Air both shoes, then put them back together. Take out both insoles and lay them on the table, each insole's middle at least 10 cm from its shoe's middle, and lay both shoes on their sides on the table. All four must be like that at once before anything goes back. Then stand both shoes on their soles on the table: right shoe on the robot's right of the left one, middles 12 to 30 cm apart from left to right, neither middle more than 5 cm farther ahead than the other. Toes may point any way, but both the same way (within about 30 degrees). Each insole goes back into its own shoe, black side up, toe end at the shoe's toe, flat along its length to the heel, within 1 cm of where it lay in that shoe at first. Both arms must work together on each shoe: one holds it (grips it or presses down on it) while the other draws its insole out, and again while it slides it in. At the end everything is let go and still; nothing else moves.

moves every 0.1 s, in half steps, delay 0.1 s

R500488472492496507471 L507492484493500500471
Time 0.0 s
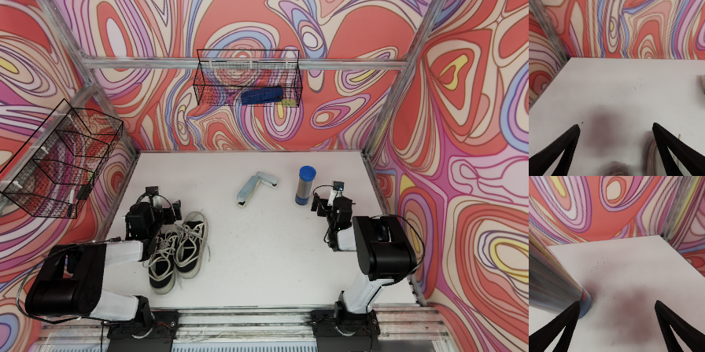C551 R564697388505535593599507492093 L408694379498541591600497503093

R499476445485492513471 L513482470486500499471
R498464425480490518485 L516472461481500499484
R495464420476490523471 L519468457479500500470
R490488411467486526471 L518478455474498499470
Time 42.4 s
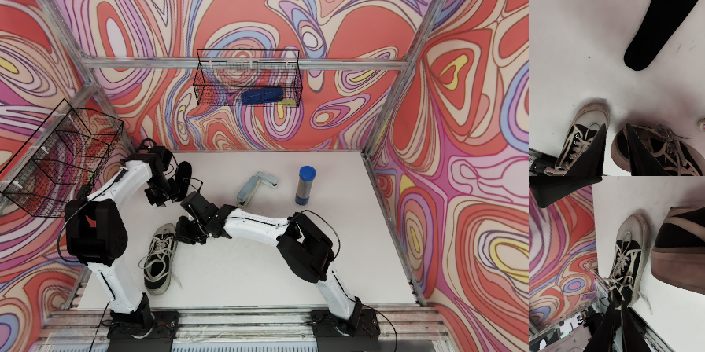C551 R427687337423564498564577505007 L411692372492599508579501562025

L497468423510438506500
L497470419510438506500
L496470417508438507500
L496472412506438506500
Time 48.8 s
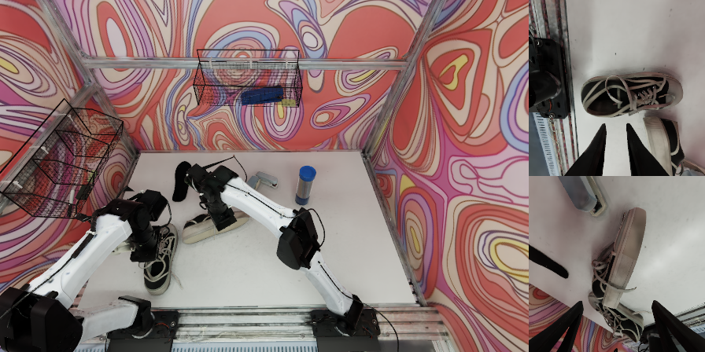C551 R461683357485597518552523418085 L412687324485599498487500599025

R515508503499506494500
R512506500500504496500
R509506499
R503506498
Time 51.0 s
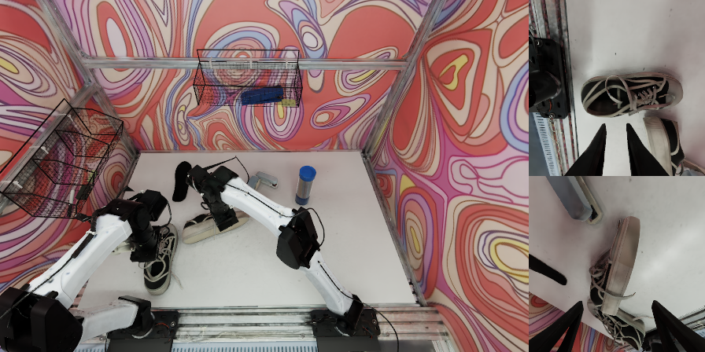C551 R463685358489598519550522416085 L412687324485599498487500599025

R508560518491502496500
R503568510490498494500
R498570501490496494500
R496556500491496496500
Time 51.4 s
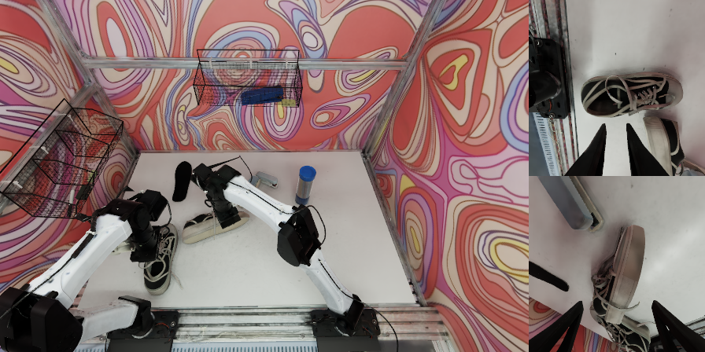C551 R464689361490598518548521415085 L412687324485599498487500599025

R497550499491496496500
R498546501494496497500
R502550499493496495500
R502552499493496495500
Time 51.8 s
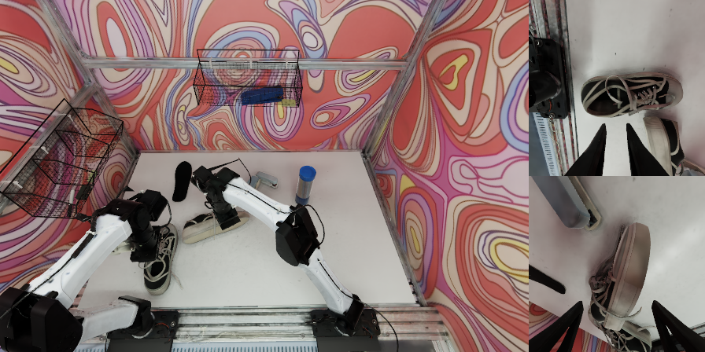C551 R464693362490598517549520415085 L412687324485599498487500599025

R503548501493498495500
R503546501491498496500
R503544501491498496460
R503540498491496496460
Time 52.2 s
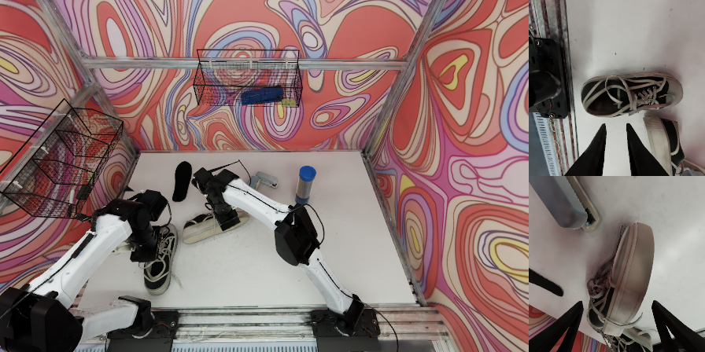C551 R464694362490598517548520415066 L412687324485599498487500599025

R504538495493496495460
R503536494493496495460
R503534494493496495464
R504534491493496495468
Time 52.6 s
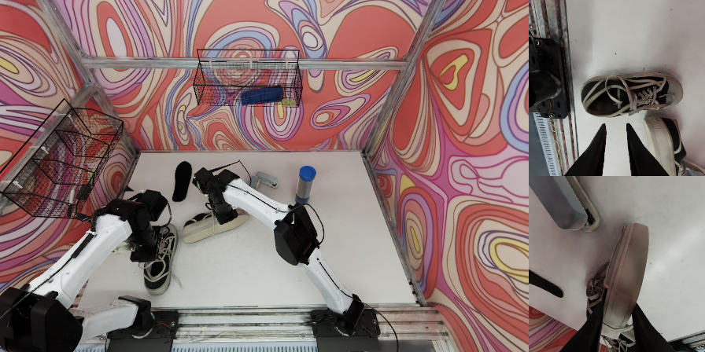C551 R464695363490598518548520415033 L412687324485599498487500599025

R504532491493496495468
R504532491493498495468
R505532493493498495490
R504532491493498495490
R502532492493498495490
R502532492493498495490
R505532493493498495490
R503532494493498495490
R505532493493498495490
R502532492493498495490
R511518491493492495490
R520502491493488495490
R549504488492474493490
R574504485492462493490
R598504483492454491490
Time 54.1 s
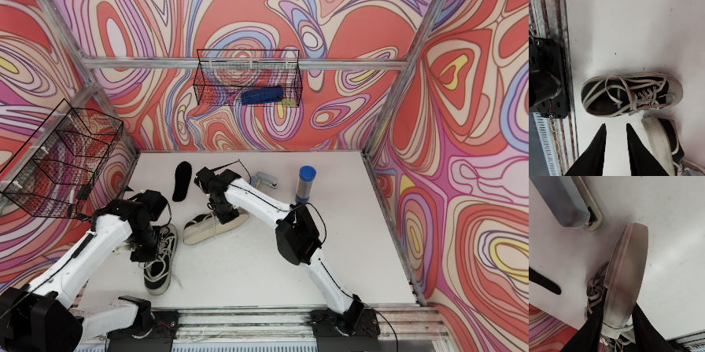C551 R465695363485598516556522420033 L412687324485599498487500599025

R616504482492452486490
R628504482493450481490
R631506482494450478469
R634508485496448477470
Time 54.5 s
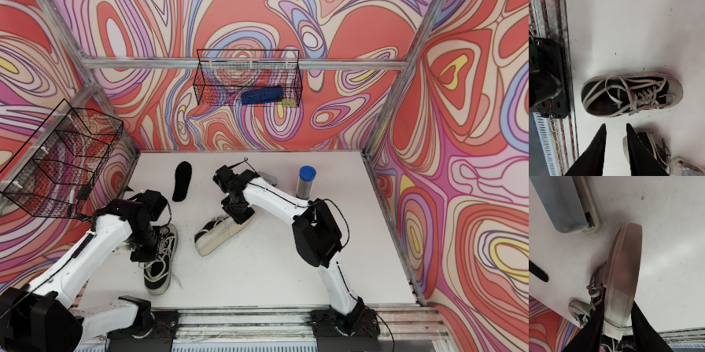C551 R477694361479597511573523436030 L412687324485599498487500599025

R634508485498448476471
R634508485498450476490
R629508488499454475490
R613508488499464475490
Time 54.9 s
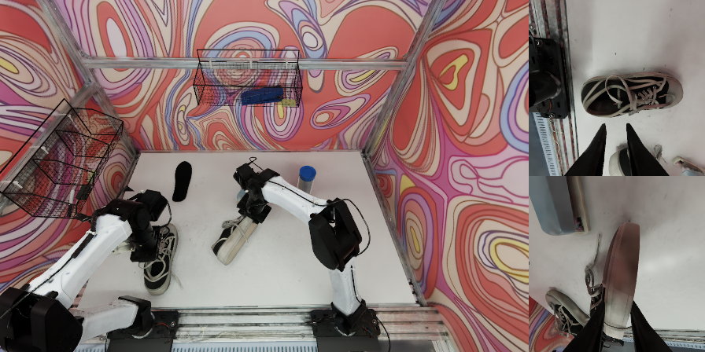C551 R490694360477597506587523456030 L412687324485599498487500599025

R602508489499470475490
R595510489499474475490
R592510488499480475490
R589510490499484475490
